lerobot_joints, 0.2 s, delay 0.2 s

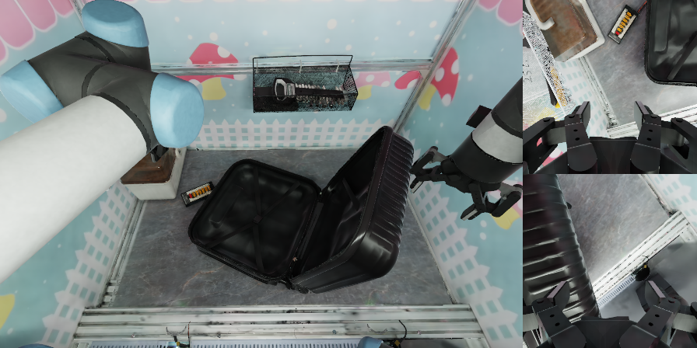R joints -204 -117 115 -89 -90 18, 330 -297 479, 2 0 -100, -67 -74 -1, 85. L joints -203 -96 102 -96 -74 4, 487 313 473, 10 25 -96, -43 -86 -27, 50. Camera 82 46 880, 63 -1 -78, -2 -100 -1
{"right_j1.pos": -203.6, "right_j2.pos": -116.9, "right_j3.pos": 114.9, "right_j4.pos": -88.7, "right_j5.pos": -89.6, "right_j6.pos": 18.2, "right_grip.pos": 100, "left_j1.pos": -202.8, "left_j2.pos": -96.0, "left_j3.pos": 102.1, "left_j4.pos": -96.0, "left_j5.pos": -74.3, "left_j6.pos": 3.9, "left_grip.pos": 59}

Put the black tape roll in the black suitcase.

{"right_j1.pos": -203.6, "right_j2.pos": -116.9, "right_j3.pos": 114.9, "right_j4.pos": -88.7, "right_j5.pos": -89.6, "right_j6.pos": 18.2, "right_grip.pos": 100, "left_j1.pos": -200.4, "left_j2.pos": -74.9, "left_j3.pos": 88.8, "left_j4.pos": -103.9, "left_j5.pos": -56.6, "left_j6.pos": -10.7, "left_grip.pos": 59}
